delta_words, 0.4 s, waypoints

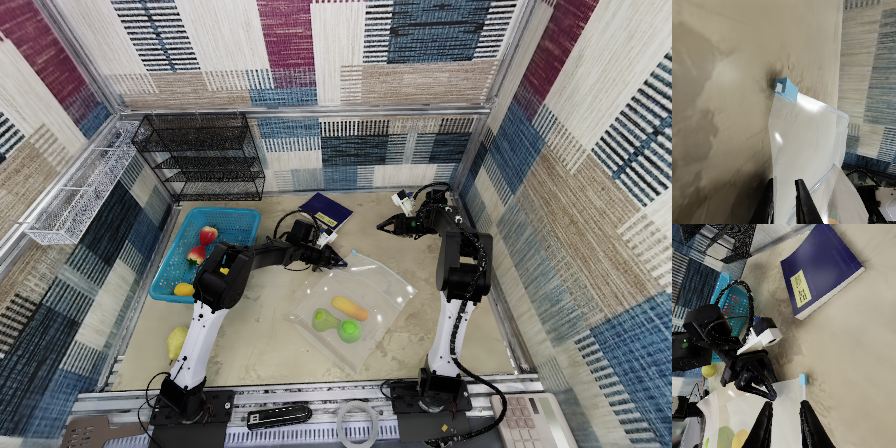R 136 766 586, -87 42 26, 49 77 40, 20. L 3 865 502, 90 43 -10, 42 -90 -14, 14. Camera 883, -2 79 62, 100 2 0

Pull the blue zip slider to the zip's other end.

R right 9 up 6 away 2 tipaway 1 cw 2 tipright 1 open 1 L right 27 up 3 away 3 tipaway 1 ccw 11 tipleft 1 close 4
